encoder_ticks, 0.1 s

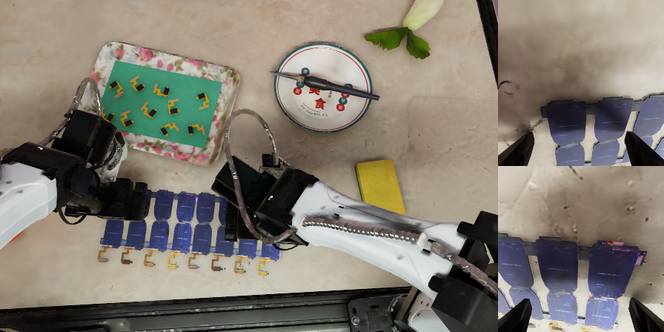R joints 50 97 53 -41 -5 59, 176 -72 21, -1 12 -99, -15 -98 -11, 92. L joints -22 97 52 -44 8 -12, 243 182 19, -3 -11 -99, -18 -98 12, 92. Camera 92 -29 750, 27 -4 -96, -11 -99 2
2620,3155,2652,1582,1992,2717,92,1793,3155,2642,1544,2134,1913,92

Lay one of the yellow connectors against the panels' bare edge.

2606,3107,2664,1488,2006,2707,92,1803,3115,2669,1471,2116,1929,93
